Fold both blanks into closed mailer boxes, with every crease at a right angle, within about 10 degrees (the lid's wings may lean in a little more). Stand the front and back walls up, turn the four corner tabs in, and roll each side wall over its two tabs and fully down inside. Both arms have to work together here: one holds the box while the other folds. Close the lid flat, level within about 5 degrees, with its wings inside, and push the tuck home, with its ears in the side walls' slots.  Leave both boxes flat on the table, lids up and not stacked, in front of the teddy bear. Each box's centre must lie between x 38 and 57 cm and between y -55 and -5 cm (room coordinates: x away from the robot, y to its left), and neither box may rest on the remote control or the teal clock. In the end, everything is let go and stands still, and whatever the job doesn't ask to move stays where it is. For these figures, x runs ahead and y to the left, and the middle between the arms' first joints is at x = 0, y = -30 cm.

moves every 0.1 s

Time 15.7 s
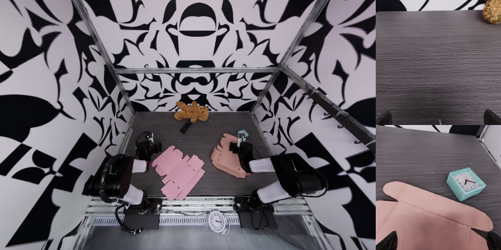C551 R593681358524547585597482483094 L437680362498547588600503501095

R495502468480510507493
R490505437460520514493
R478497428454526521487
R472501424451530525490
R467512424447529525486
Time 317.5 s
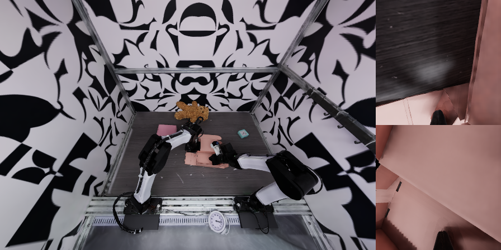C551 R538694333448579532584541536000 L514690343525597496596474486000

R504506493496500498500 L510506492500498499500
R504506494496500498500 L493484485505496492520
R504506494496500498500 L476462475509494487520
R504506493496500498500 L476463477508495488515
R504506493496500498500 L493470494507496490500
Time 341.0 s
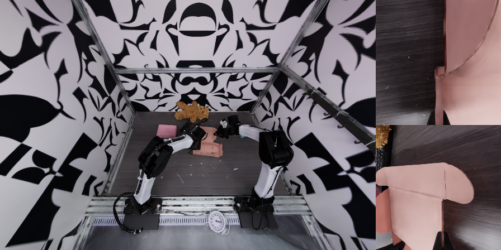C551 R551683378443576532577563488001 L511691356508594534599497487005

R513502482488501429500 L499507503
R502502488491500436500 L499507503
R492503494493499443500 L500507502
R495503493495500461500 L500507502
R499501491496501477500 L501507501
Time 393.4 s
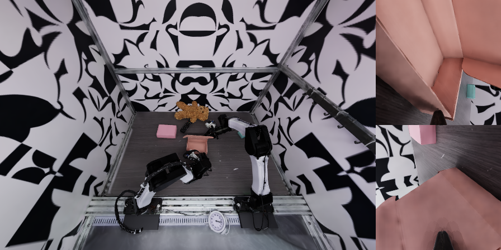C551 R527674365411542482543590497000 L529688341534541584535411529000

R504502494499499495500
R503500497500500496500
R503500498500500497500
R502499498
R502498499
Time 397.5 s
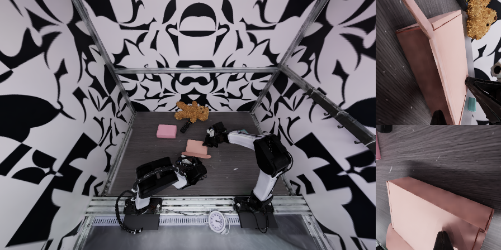C551 R528685356442580515580559496000 L515687334522543588530412536000

R503511498498501498500
R503511497497500498500
R504511497497500497500
R504511497497500497500
R504511497497500497500 L497503480499515503500
R504511497497500497500 L493506460498530506500
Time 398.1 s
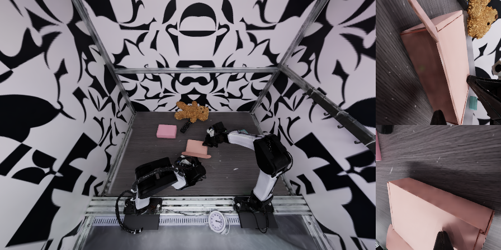C551 R527685356442580516580560496000 L512688331525545586534413535000

R504511497497500497500 L481507447491545516500
R504511497497500497500 L479501447485555521500
R504511497497500497500 L480483464483560519500
R504511497497500497500 L473478477482562518500
R504511497497500497500 L471484492484562519500
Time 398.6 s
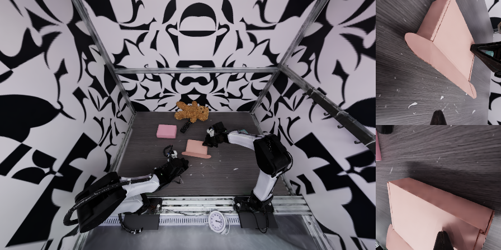C551 R527685356442580516580560496000 L498678325553561559564425520000

R504511497497500497500 L476488499485562518500
R504511497497500497500 L487494512487556515500
R504511497497500497500 L494498521489550512500
R504511497497500497500 L504508521492537507500
R504511497497500497500 L509513522496524501500
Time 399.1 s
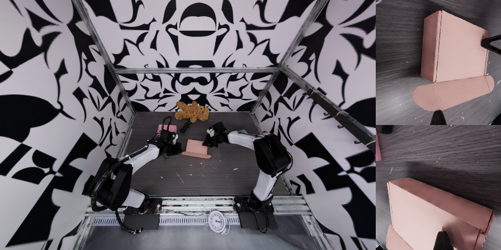C551 R527685356442580516580560496000 L491676340558578523581442493000

R504511497497500497500 L507514507497515495500
R504511497497500497500 L505512501498510490500
R504511497497500497500 L503509498498507486500
R504511497497500497500 L504511496497506483500
R504511497497500497500 L506515492495505483500
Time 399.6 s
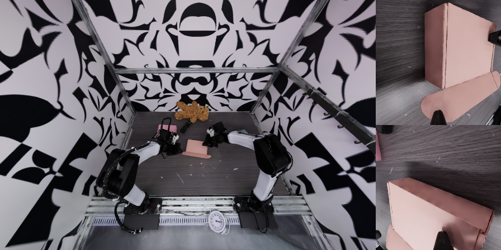C551 R527685356442580516580560496000 L490681341563576516577438488000

R504511497497500497500 L509515492495505484500
R504511497497500497500 L511510494496504486500
R504511497497500497500 L510507497497503487500
R504511497497500497500 L510505497497503490500
R504511497497500497500 L509506494497502492500
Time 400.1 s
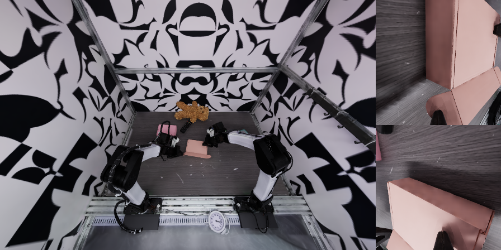C551 R527685356442580516580560496000 L491686338570570512571430490000

R504511497497500497500 L508505495497502494500
R504511497497500497500 L507504495497502494500
R504511497497500497500 L506501497497502494500
R504511497497500497500 L506502497497503494500
R504511497497500497500 L505502496496503495500
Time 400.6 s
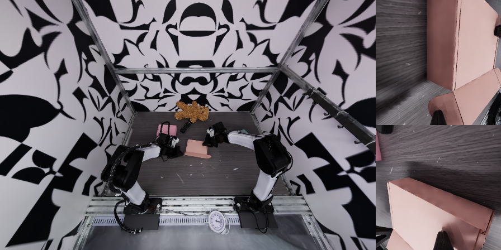C551 R527685356442580516580560496000 L492687338571569513570429491000

R504511497497500497500 L505502496497503495500
R504511497497500497500 L505500497498502495500
R504511497497500497500 L504498499499502496500
R504511497497500497500 L503498500500501497500
R504511497497500497500
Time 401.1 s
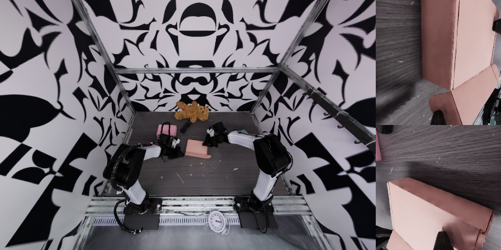C551 R527685356442580516580560496000 L493687337574566509567426491000

R504511497497500497500
R504511497497500497500
R504511497497500497500
R504511497497500497500
R504511497497500497500 L487501494497499505500
R504511497497500497500 L475502489496499509500
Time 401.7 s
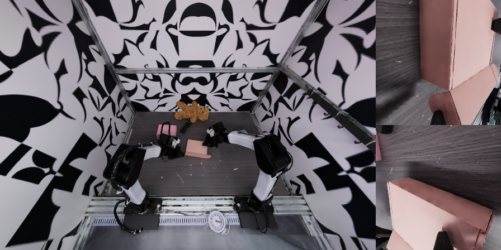C551 R527685356442580516580560496000 L493688336574566508567426491000

R504511497497500497500 L478483497496500514500
R504511497497500497500 L485462509498500518500
R504511497497500497500 L505459526501502517500
R504511497497500497500 L518470533503503516500
R504511497497500497500 L525490527499503515500
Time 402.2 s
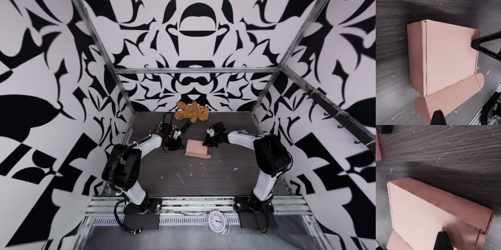C551 R527685356442580516580560496000 L493675345567574509574434488000

R504511497497500497500 L526505525495502515500
R504511497497500497500 L526516527497500511500
R504511497497500497500 L529520530501499507500
R504511497497500497500 L518522519501499505500
R504511497497500497500 L508521512502499504500
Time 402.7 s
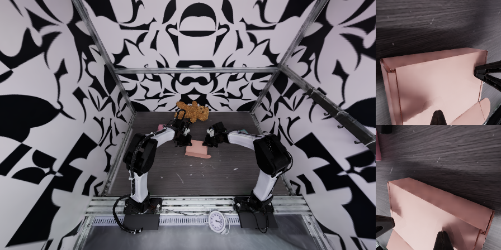C551 R527685356442580516580560496000 L507682354560580502580441487000

R503505495496500497500 L499515507502498503500
R503499494494500496500 L497512505502498503500
R503488499495503496500 L496512503501498503500
R503478504497505496500 L495512500500498504500
R505467496502513499500 L494509500500498504500
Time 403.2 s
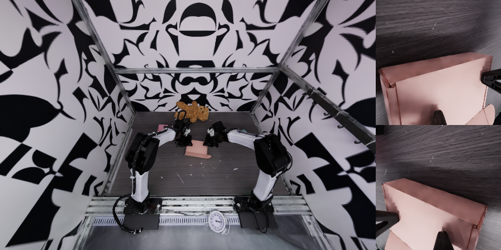C551 R529684356447583515583555491000 L508684355561579504579440486000

R505455488509520501500 L494509500500498504500
R512454465513517503500 L494509499500498505500
R516454454517513504500 L494509499499498505500
R517471454514508505500 L494509499499499505500
R514487457511504505500 L494509499499499504500
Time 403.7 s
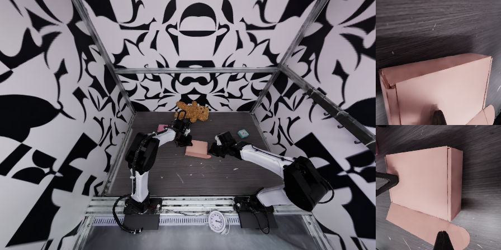C551 R536676336452582531583554484000 L508684356561579504579440486000

R505492478507502505500 L494508499499499504500
R499490495506501505500 L495508499499499504500
R493483509506501506500 L495508499499499504500
R492482509506500506500 L495508499499499504500
R494484507505500505500 L495508499499499504500
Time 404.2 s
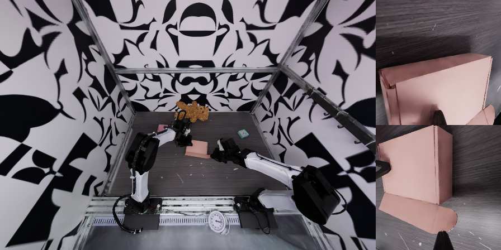C551 R538678331452581533582555484000 L508684356561579504579440486000

R494485506505500504500 L495508499499499504500
R495486505504500504500 L495508499499499504500
R496488504503499503500 L495508498499499504500
R497493502 L495508499499499504500
R498496502 L495508499499499504500
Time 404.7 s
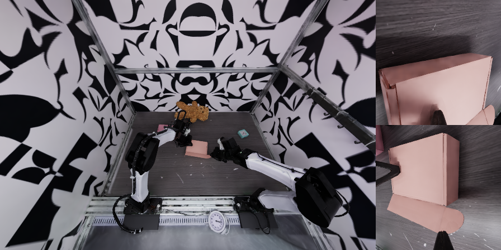C551 R537675332450579536580558485000 L508684356561579504579440486000

R498496502 L495508499499499504500
R498496502 L495508499499499504500
R498496502 L495508498499499504500
R498498501 L495508499499499504500
L495508499499499504500
L495508499499499504500
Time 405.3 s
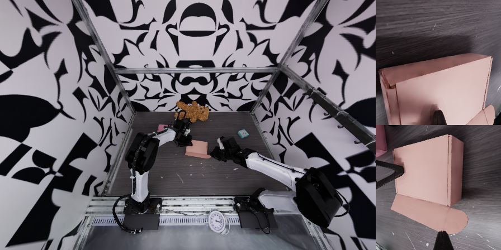C551 R536674332449578536580559486000 L508684356561579504579440486000

L495508499499499504500
R497507506502501502500 L495508499499499504500
R493513513503501505500 L495508499499499504500
R495518509502500506500 L495508499499499504500
R499523499500500505500 L495508499499499504500
R503521493499500507500 L495508499499499504500
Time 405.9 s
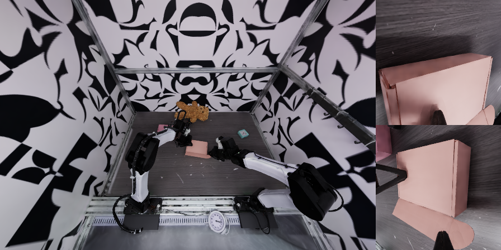C551 R534677334445574538577563489000 L508684356561579504579440486000

R502517492500499509500 L495508499499499504500
R502516494499499510500 L495508499499499504500
R500517494499500511500 L495508499499499504500
R498517494498500510500 L495508499499499504500
R497518493498500509500 L495508499499499504500
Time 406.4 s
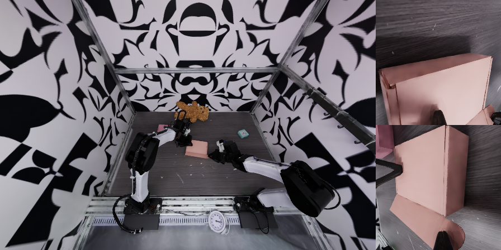C551 R534682333436568537570571491000 L508684356561579504579440486000

R496515494498500507500 L495508498499499504500
R497514495498501507500 L495508499499499504500
R497514494497501504500 L495508499499499504500
R496516492495501501500 L495508499499499504500
R498514492496501500500 L495508499499499504500
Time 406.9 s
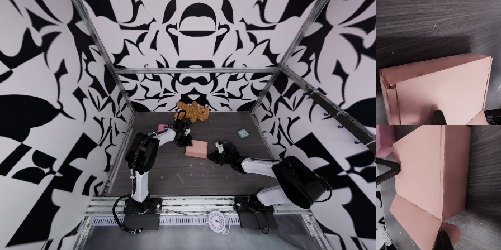C551 R533685332433564537566574490000 L508684356561579504579440486000

R500512492496501500500 L495508499499499504500
R502510494497501500500 L495508499499499504500
R502510493497501499500 L495508499499499504500
R503511493496501499500 L495508499499499504500
R503511493496501499500 L495508499499499504500
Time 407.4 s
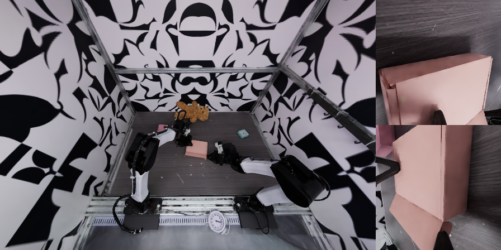C551 R532686332433564536566575490000 L508684356561579504579440486000

R503511493497501499500 L495508498499499504500
R502507494 L495508499499499504500
R501503497 L495508499499499504500
L495508499499499504500
L495508499499499504500
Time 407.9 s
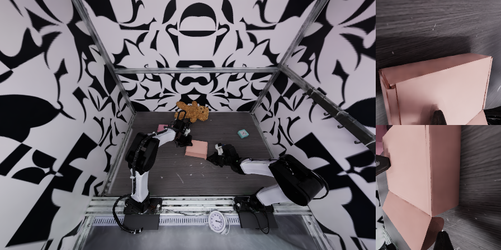C551 R533688330433565535566574487000 L508684356561579504579440486000

L495508499499499504500
L495508498499499504500
L495508498499499504500
R518504498504509488500 L495508499499499504500
R535508495509518477500 L495508499499499504500
R538499487518525466500 L495508499499499504500
R535490483525529460500 L495508499499499504500
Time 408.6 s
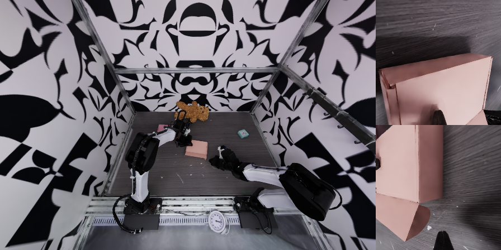C551 R536688326451571550578562488000 L508684356561579505579440486000

R517486484530528457500 L495508499499499504500
R509487490532528456500 L495508499499499504500
R498490503532526457500 L495508499499499504500
R489487512533522460500 L495508499499499504500
R487491520528518467500 L495508499499499504500
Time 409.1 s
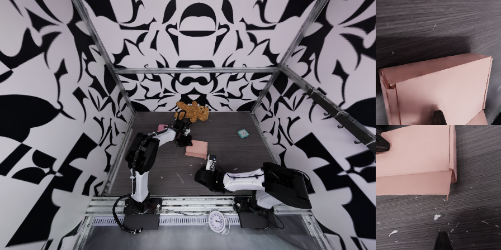C551 R525688319495564577597522488000 L508684356561579505579440486000

R488496523524514472500 L495508499499499504500
R496498528516509482500 L495508498499499504500
R501500530509504489500 L495508499499499504500
R512498529506502493500 L495508499499499504500
R515498529505502494500 L495508499499499504500
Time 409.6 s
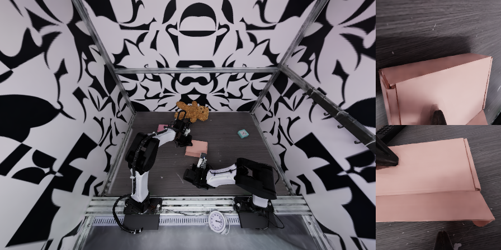C551 R520689328508553584598512483000 L508684356561579505579440486000

R519501518503502493500 L495508498499499504500
R520501509502502493500 L495508499499499504500
R518500504501502493500 L495508499499499504500
R518499502501502494500 L495508499499499504500
R517497502501502495500 L495508499499499504500
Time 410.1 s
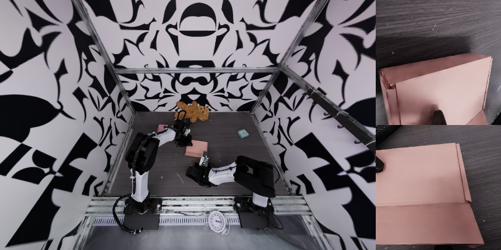C551 R525691331511553584598509482000 L508684356561579505579440486000

R517496502502502495500 L495508499499499504500
R513494502502502496500 L495508499499499504500
R509492503502502497500 L495508498499499504500
R508491504502502497500 L495508499499499504500
R508491504502502497500 L495508498499499504500
R508491504502502497500 L495508498499499504500
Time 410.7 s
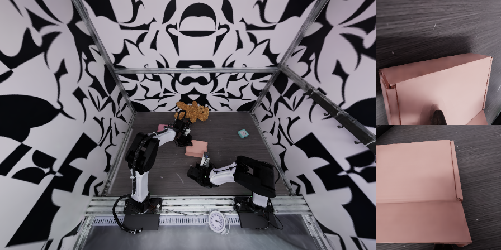C551 R526692330511553584598507482000 L508684356561579505579440486000

R508491504502502498500 L495508499499499504500
R508492503502502497500 L495508499499499504500
R507495502502501497500 L495508499499499504500
R506499500501501496500 L495508498499499504500
R504500500 L495508499499499504500
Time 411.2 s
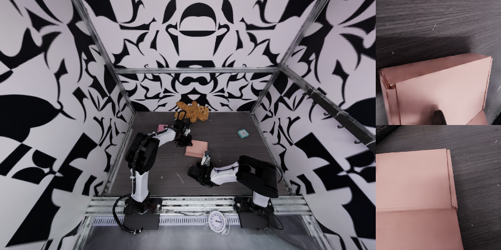C551 R528690331513551585598506481000 L508684356561579505579440486000

R502500500 L495508499499499504500
L495508498499499504500
L495508499499499504500
L495508499499499504500
L495508499499499504500
L495508498499499504500
R500499494500501500500 L495508499499499504500
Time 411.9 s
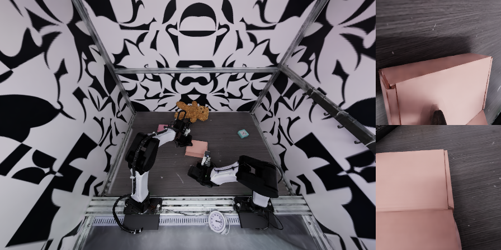C551 R529690331515551585598504481000 L508684356561579505579440486000

R502498488499502499500 L495508499499499504500
R496493481 L495508498499499504500
R489488476499500500500 L495508498499499504500
R485481477498496504500 L495508499499499504500
R488477481498493506500 L495508499499499504500
